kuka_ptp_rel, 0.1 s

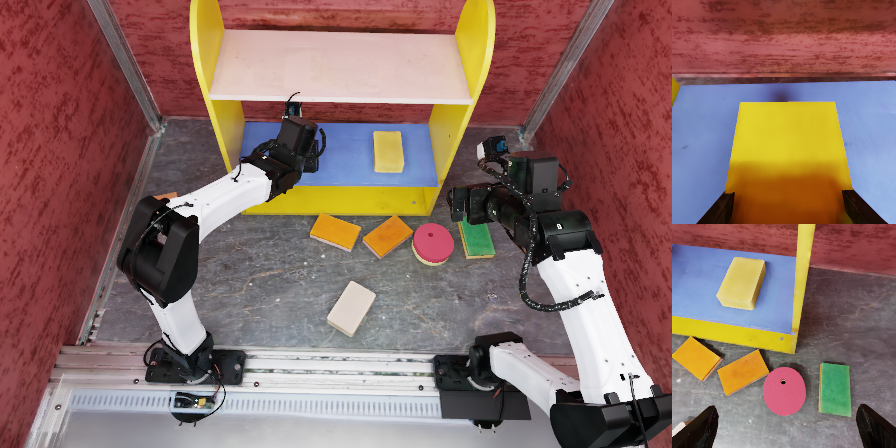R joints 10 55 65 -50 -3 0, 279 -248 291, 74 16 -65, 21 -98 -1, 90. L joints -31 100 76 -14 -25 -19, 457 111 207, 83 0 -56, 0 -100 1, 58. Camera -191 22 923, 53 -1 -85, 2 -100 2

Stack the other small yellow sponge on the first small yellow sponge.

R: GRIP(91.1)
L: PTP_REL {A1 0.09, A2 0.04, A3 0.08, A4 -0.16, A5 0.16, A6 0.07}
L: GRIP(47.6)
